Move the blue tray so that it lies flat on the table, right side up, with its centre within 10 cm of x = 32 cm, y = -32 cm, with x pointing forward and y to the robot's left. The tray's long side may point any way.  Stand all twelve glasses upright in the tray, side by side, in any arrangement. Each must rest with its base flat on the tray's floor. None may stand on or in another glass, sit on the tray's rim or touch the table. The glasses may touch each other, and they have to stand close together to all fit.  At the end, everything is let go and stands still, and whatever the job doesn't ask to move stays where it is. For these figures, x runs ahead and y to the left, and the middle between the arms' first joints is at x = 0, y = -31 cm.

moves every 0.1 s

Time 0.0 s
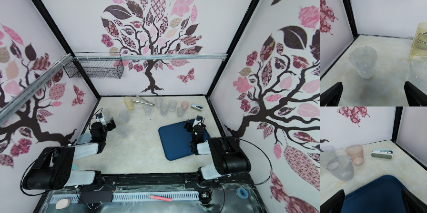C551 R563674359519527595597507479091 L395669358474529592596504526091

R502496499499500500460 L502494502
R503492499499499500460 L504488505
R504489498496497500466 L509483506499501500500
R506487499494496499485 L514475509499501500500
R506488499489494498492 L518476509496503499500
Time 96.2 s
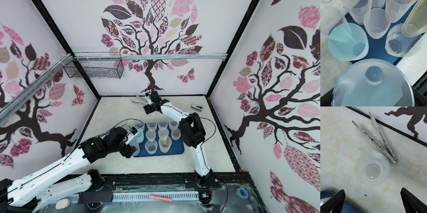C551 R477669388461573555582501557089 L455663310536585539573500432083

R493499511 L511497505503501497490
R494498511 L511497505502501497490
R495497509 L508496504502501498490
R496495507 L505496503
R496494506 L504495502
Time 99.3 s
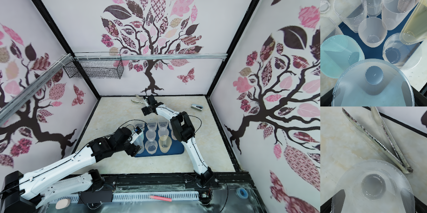C551 R470685397461574556582500557089 L461666313541581541571500430083

R496493508503500502500 L497515497
R498495505 L496514497498499502490
R499494504 L496513497498499502490
R499494504 L496514496497499502490
R499494504 L496511497498499502490
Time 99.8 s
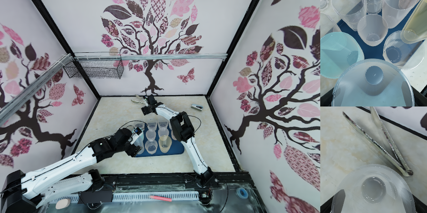C551 R469685398461573557582500557089 L461668312540582541572499430083

R499494503501500501469 L498506498498500501514
R500496502501500500469 L499502499499500501508
R501498501500500500477 L500500500500500500507
R500498501500500500477
R502489500500500500477 L497498498
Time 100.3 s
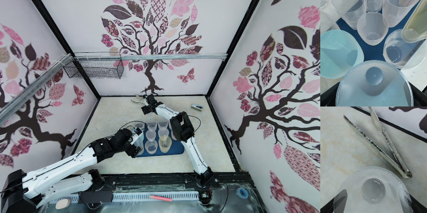C551 R469684399461572557582500557082 L461669312540582541572499431089

R503480498 L496496496
R510470492 L494491494
R516459486 L492487492
R517455484 L492486492
R520445481502498502490 L493483492
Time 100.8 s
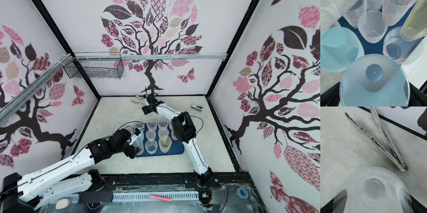C551 R471679395462574555582500557082 L459667311540582540572499431089

R524443480503498502490 L492482492
R529448478502498501490 L492482492
R532454474 L491481491
R532457473501497501490 L490482491
R531460471501497501490 L490482491
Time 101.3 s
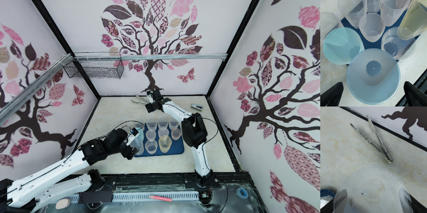C551 R481664388461573556582500557082 L457662308541582540572499430089

R531461470501496501490 L488482494
R531462468501496501490 L487483496
R532464467501496501490 L485484498
R532467466500496501490 L484485499499499502500
R533469465500496501490 L483485500
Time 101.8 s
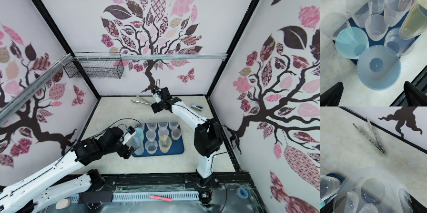C551 R492652379460572556581500559082 L453657308539582542574499432089

R533473464500496501490 L485485499499500501500
R533476462500496501490 L484486499
R533478460500495501490 L484486499500501501500
R532480460500495501490 L485486499500501501500
R532482459499495500490 L486487499500501501500
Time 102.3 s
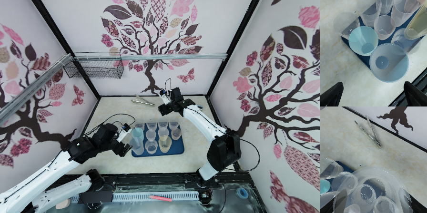C551 R505644368458572556580500560082 L448653310537582543576500435089

R531485458499495500490 L485487500
R530488457499495500490 L485488500499501500500
R530493455499495501490 L485488500
R530495454499495501490 L486488500499502500500
R528497454499495501490 L486489500
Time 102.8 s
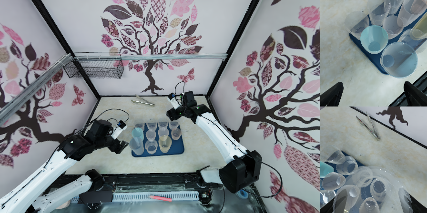C551 R518639355457571556579499562082 L441650313535583544579500438089

R526500453499494501490 L487489499500502500500
R524503452499494501490 L487489499
R523507451498494501490 L488489499
R520511450498493501490 L488488500500503499500
R518514450498493501490 L488489500500503499500
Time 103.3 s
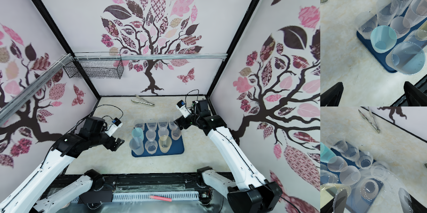C551 R528639340456571555577499563082 L436648315534583545580500440089

R516518450498493501490 L489490500499503499500
R511523451498493501490 L489491500499503500500
R507528453498493501490 L489491500499504500500
R505531454497493501490 L490490500499504499500
R501535460498494502490 L489490500499504499500
